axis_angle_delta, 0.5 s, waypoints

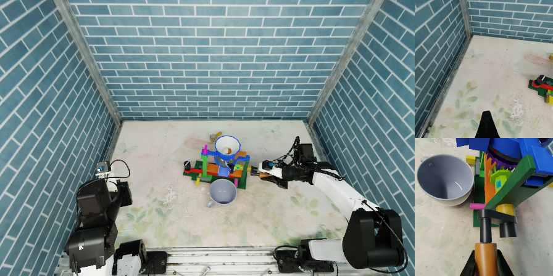R 291 -182 148, 29 68 -67, 96 -19 22, 21. L 186 343 296, 84 18 -51, 21 -98 0, 0. Camera -126 62 903, 64 -1 -77, -1 -100 1

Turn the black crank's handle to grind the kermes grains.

right position: 4.8 -1.1 2.2; rotation: -0.41 -0.91 -0.02 5.3; gripper: 2.0
left position: 0.0 0.0 0.0
